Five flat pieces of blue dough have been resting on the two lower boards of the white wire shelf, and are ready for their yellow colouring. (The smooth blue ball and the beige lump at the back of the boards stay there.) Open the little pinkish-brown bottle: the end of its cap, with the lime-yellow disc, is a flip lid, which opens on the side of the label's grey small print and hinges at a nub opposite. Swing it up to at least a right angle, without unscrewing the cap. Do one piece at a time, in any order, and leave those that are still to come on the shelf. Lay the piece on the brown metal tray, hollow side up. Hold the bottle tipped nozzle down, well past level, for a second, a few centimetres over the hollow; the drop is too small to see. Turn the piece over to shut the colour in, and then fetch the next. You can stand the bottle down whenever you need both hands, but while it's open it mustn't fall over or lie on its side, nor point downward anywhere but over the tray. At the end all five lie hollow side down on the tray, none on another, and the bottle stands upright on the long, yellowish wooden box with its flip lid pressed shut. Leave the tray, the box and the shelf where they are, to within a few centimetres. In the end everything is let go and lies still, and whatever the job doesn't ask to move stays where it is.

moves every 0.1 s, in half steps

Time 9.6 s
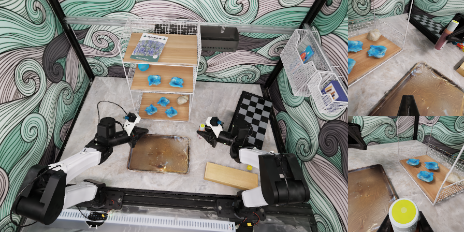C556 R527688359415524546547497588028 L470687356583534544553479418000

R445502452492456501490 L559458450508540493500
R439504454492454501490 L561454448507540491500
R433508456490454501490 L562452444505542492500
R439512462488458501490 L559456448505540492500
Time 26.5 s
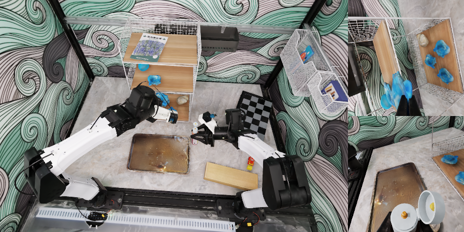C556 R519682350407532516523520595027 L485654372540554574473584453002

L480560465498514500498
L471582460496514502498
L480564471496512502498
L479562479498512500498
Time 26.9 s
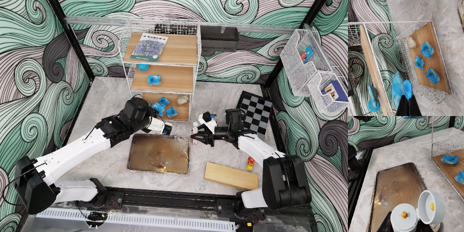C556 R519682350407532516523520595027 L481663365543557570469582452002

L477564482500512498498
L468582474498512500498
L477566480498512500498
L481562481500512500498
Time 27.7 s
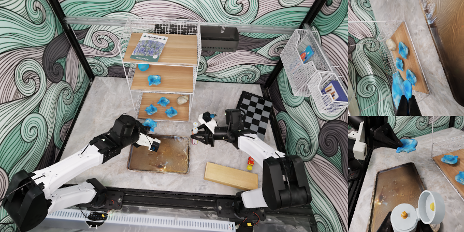C556 R519682350407532516523520595027 L471684358548559565464581453002

L478564477500514498498
L470580470498514500498
L478568473498514500498
L480566473498514500498
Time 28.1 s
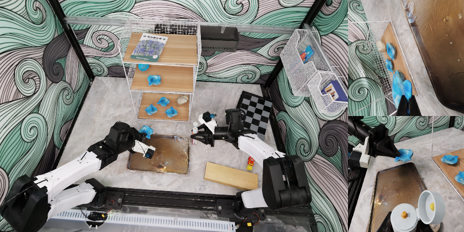C556 R519682350407532516523520595027 L466694354550560562462580453002

L480566473500516498498
L476572472500514498498
L480576471498514500498
L488568477500514498498
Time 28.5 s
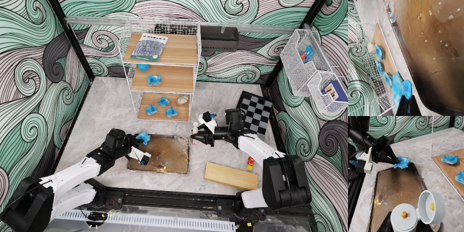C556 R519682350407532516523520595027 L461703351551561560460579454002

L497566484500512498498
L501570488500510498498
L503554492500508498498
L504534496504506496498
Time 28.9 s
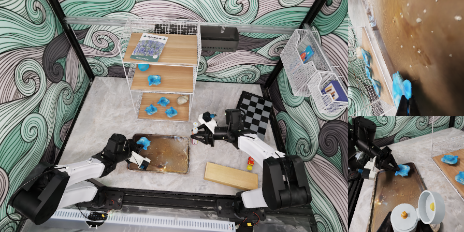C556 R519682350407532516523520595027 L460714349553563557458578454002

L504518498506504496498
L502522494
L499526488498504498514
L497526486496504498512
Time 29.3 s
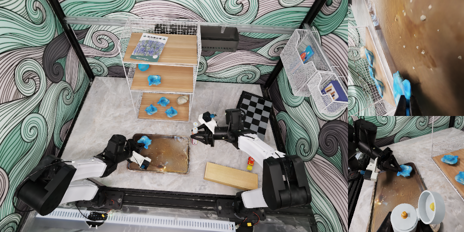C556 R519682350407532516523520595027 L461714351555559560459581458009

R472506496498494496490 L497522484496504500509
R443514494493488492490 L495526482492502501500
R419520493491482491490 L486528473490502503500
R416524498493482486490 L482528465488502503500
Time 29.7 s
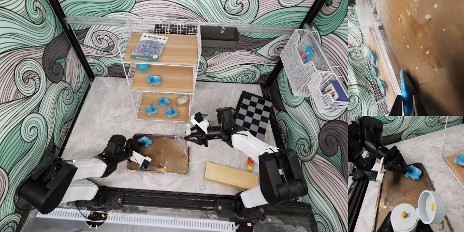C556 R512684348406533507516523596027 L462714351555557561460582459014

R420524503493484484490 L477524463490502503500
R420524503495486484490 L478516465492502503509
R420528499493486482490 L477520463490504503509
R420534495491486483490 L477524461486504505505
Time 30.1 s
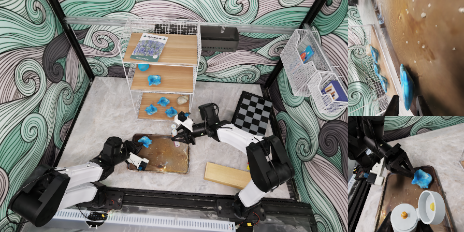C556 R497686348408538495505525597027 L459712349556555562461583461022

R448528498491492485490 L484528465486504505500
R448528498491492485490 L483530463484504505500
R441528494491490483490 L481532461484504505500
R423532493491484483490 L477528459484502505500
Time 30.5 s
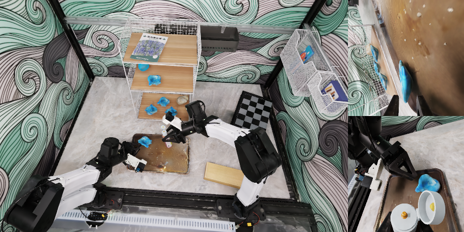C556 R485688348411543485497529596027 L457711347556555562461583461022

R445530490491488485490 L483528463486502505500
R449534491489490483490 L483530461484504505506
R445534492489490481490 L479530459482504507506
R427536495489488481490 L475524458482502507500
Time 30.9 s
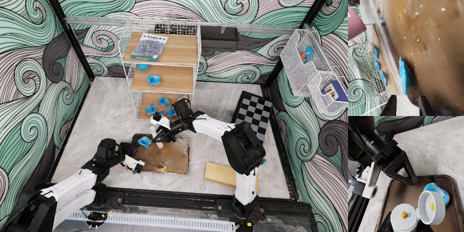C556 R474691348415546476491533594027 L455709346555555563461584461028

R445532486491490485490 L481526461482504505500
R457540489483500483490 L475524456478504507500
R466540496479508481490 L471518454478504507500
R460540505477510482490 L469510452478504507500
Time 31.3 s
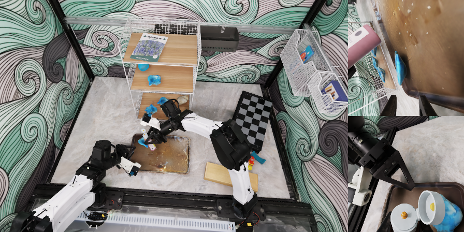C556 R465695347418548470490541591027 L450708343554557563460582460028

R462538501479510483490 L477500455482506505500
R476530496483508485490 L487514459480508505500
R482526499485510487490 L495528460478508503500
R484524503487510489490 L500528468482506503500
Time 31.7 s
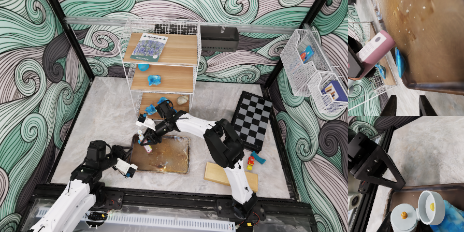C556 R461698347419549468494548587027 L448706340553558561459581459028

R482524505489510489490 L501518478486504501500
R480524503491508491490 L501514484490504501500
R480522503491508491490 L501512486490504501500
R480520505493508492490 L501508490492502501500
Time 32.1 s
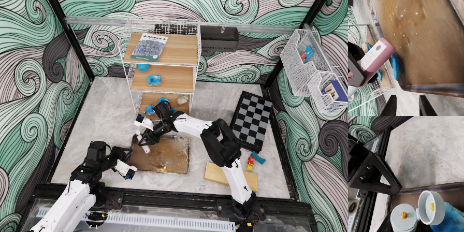C556 R458700347419549467500555583027 L448708338554561558457579456028

R480522505493508492490 L502506494
R484520505496506494490
R490516503460528479490
R494512502425550465490
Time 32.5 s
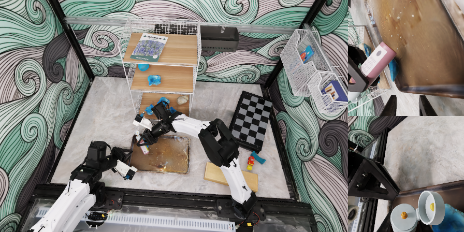C556 R457701347420549467508565576027 L448708337554563557457578455028

R494510502395568453490
R494510502380578448490
R494510502372582444490
R494510502370584443490
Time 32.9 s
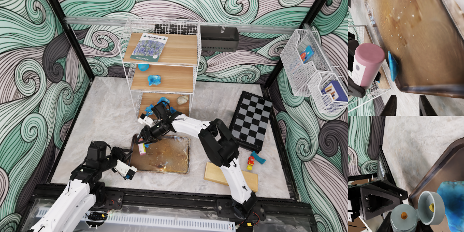C556 R457701347419549467545587520027 L448708337554563557457578455028

R496510502368584443490
R496510502366586441490
R496510502366586441490
R496510502364586441490
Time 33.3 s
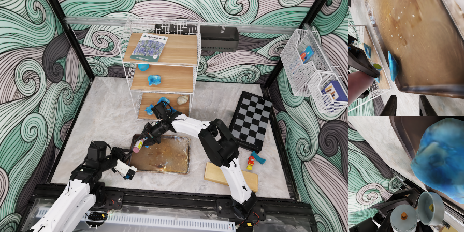C556 R457701347419549467559567454027 L448708337554563557457578454028

R496510502403564456490
R496510502442540472490
R496510502473520484490
R496510502489510491490
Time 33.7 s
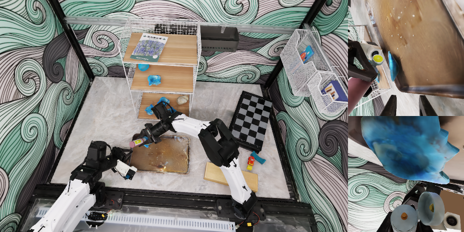C556 R456701347419549467551531420027 L448708337554563557457578454028

R496512500496506494490
R496512500500504494490
R498512500
R498510500
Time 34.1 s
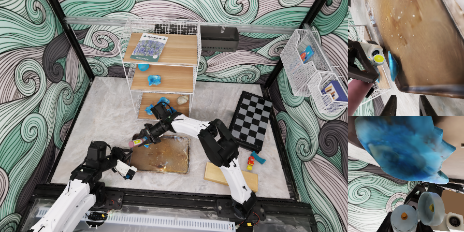C556 R456701347420550468550528418027 L448708337554562557457578454028

R500508502
R500506502
hold
hold
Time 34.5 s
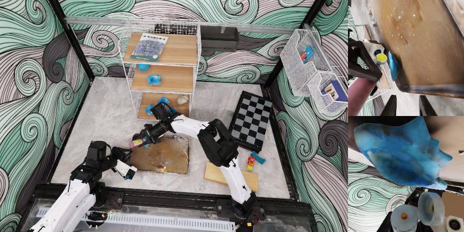C556 R456703348420551469550528418027 L448708337554562557457578455028

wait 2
R498498506
R497500510
R499500510
R502502504
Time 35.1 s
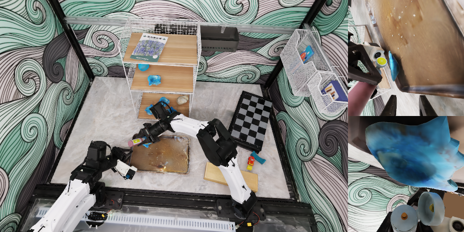C556 R455702349420551469550529418027 L448708337554562557457578455028

R506502500
R506502500
R506502502
R506502502
R504502500
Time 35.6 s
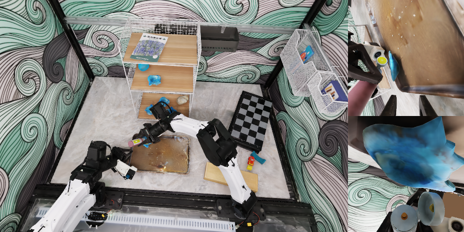C556 R455703349420551469550529418028 L448708337554562557457578455028

hold
hold
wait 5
R500498500537476516490
R500498500576452531490
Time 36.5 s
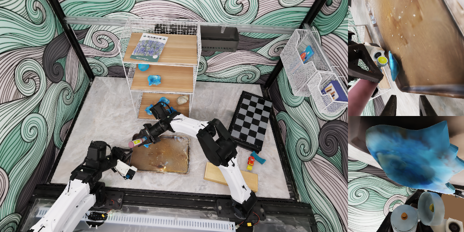C556 R455703348420552469553536424028 L448708337554562557457578455028

R500498500607432543490
R500498500624422550490
R500498500632418553490
R500498500636414555490
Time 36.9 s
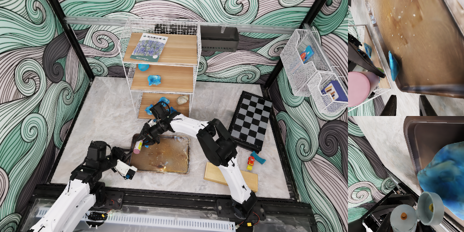C556 R455703348420552468559578479028 L448708337553562557457578455028

R500498500638414557490
R500498500640412557490
R500498498640412557490
R500498500640412557490
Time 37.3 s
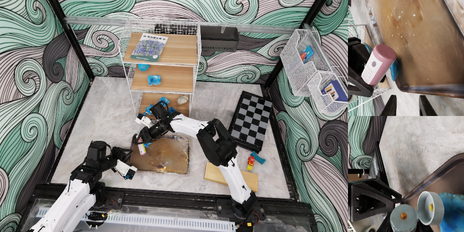C556 R455703348420552468535582545028 L448708337553562557457578455028

R518480495601436541490
R537464489564460526490
R561450488535482516490 L511500511496500502507
R581432487523494512490 L520500525494500504507
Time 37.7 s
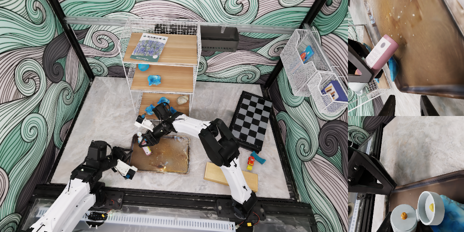C556 R461703347421553468508560580028 L448709338553564555456577453033

R576420491519500513490 L526498532492500507500
R576428497521504517490 L527490544498498506505
R580444497521506517490 L527484550500496506505
R584460496521508517490 L527484548500496506500
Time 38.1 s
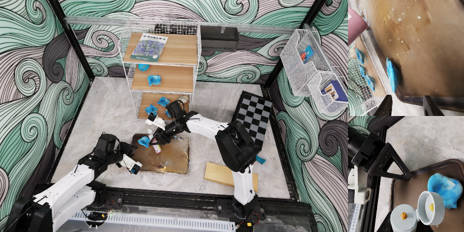C556 R474696346418552475509554584027 L453710342550571550452571448039

R582458504525510518490 L523486543500496504500
R581454507529512520490 L520492535500496504500
R577452507529512520490 L518492531
R577452507532512522490 L518498525
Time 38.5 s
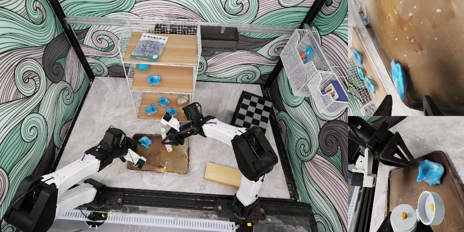C556 R488693347414549487513546588027 L456710348548573549450568447039

R579454507532510522490 L518500523502498500500
R576458505531510520490 L517500519
R578458505531510520490 L517500519
R578458503531510520490 L517500519
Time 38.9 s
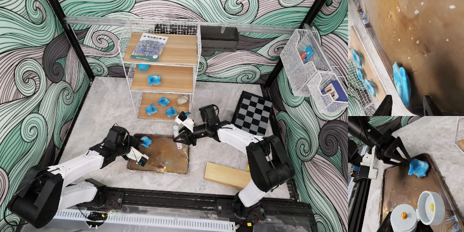C556 R501690349410544500518537591027 L458711350547574549450568446039

R578462501529510518490 L517502519
R578462499531510518490 L517504519
R580464497531508518490 L517504519
R578466495529508516490 L515504517
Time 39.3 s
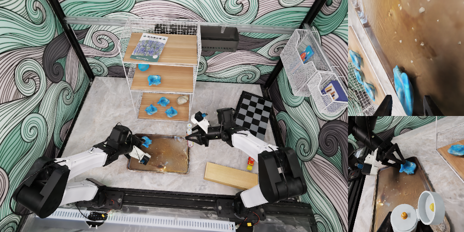C556 R514687350408538511523528593027 L460713352547574549450567446039

R548472493523502512490 L511506509502500498475
R519478487517498509490 L504508502502500498475
R501484486510494505490 L502508498502500500486
R499488486506496506490 L500508496
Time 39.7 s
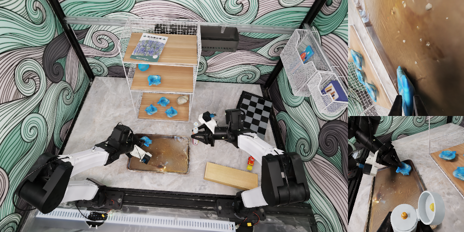C556 R520685351407534517525522594027 L461714354547573550450569447014

R499488486506496504490 L497512492500500500486
R499490488504498504490 L497514490498500500486
R499490490 L497514488
R500494494 L497514490
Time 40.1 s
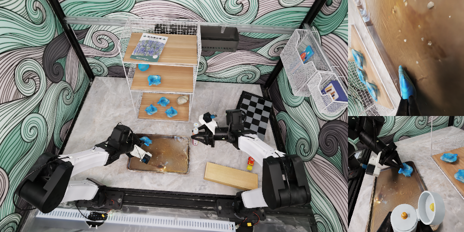C556 R520683350407532516523520595027 L461714354547572551451569448002

L497514488
L497512488
L499508490
L499504492
